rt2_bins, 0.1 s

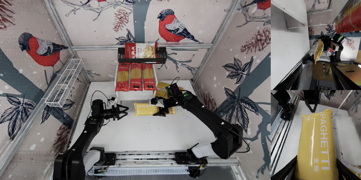R 260 -61 236, 7 71 -70, 99 5 15, 80. L 239 124 248, 22 -96 -14, -5 -16 99, 71. Camera -118 58 900, 64 0 -77, -1 -100 -1

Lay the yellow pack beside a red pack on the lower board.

0 129 127 129 128 129 130 147 128 126 129 127 130 127 60
